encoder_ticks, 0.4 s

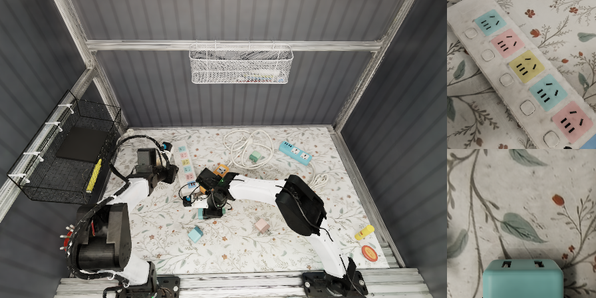R joints 54 130 96 -38 -14 -36, 258 124 20, -4 39 -92, 100 4 -2, 39. L joints 1 89 50 -5 15 13, 412 265 118, 69 -25 -68, -34 -94 1, 47. Camera -114 66 874, 64 -2 -77, -3 -100 0
2660,3529,3145,1619,1884,1636,39,2056,3062,2614,1992,2221,2200,47

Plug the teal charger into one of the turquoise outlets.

2584,3394,3067,1654,1800,1632,0,2020,3040,2643,1906,2267,2081,46
